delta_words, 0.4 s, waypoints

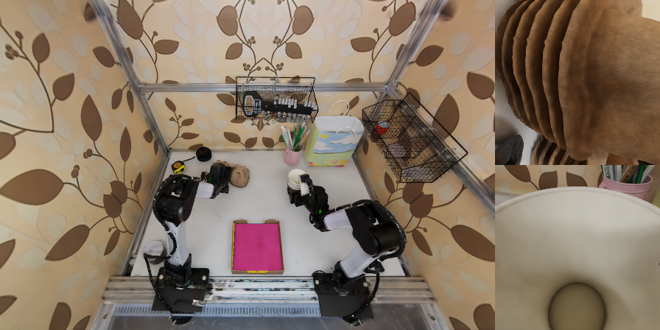R 228 814 550, -27 38 89, 96 1 29, 76. L -110 853 651, 24 62 75, 19 -78 59, 90. Camera 899, -1 76 65, 100 1 0

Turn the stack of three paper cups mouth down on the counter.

R right 1 down 4 tipaway 0 close 1 L left 2 up 1 near 6 tipaway 0 open 1
